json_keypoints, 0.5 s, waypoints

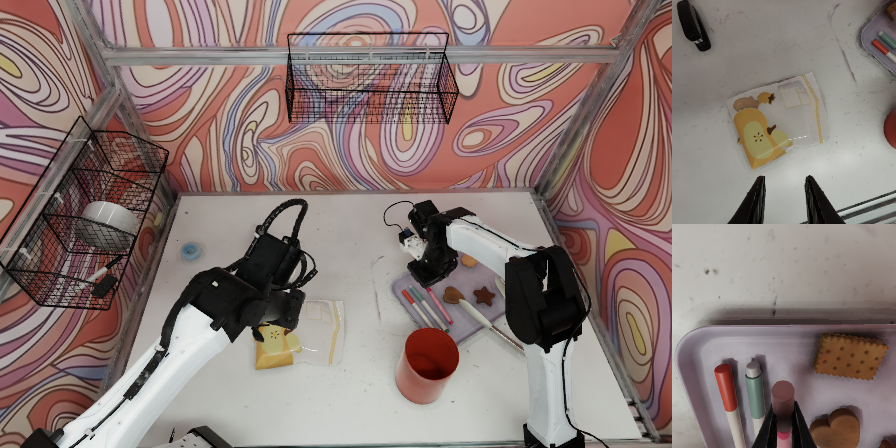R 398 -153 40, 5 2 -100, 50 -87 0, 11. L 245 165 230, 45 -15 -88, -31 -95 0, 30. Camera -109 71 890, 64 0 -77, -1 -100 -1
{"right": {"points": [392.7, -155.8, 159.4, 390.4, -139.5, 39.5, 406.0, -166.8, 39.6]}, "left": {"points": [190.1, 183.0, 335.2, 236.8, 141.8, 229.7, 252.4, 189.0, 229.9]}}

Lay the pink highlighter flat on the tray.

{"right": {"points": [388.1, -157.8, 141.7, 380.3, -145.7, 21.7, 394.6, -170.7, 21.7]}, "left": {"points": [169.8, 117.8, 328.7, 223.1, 82.0, 224.3, 235.1, 129.9, 225.7]}}
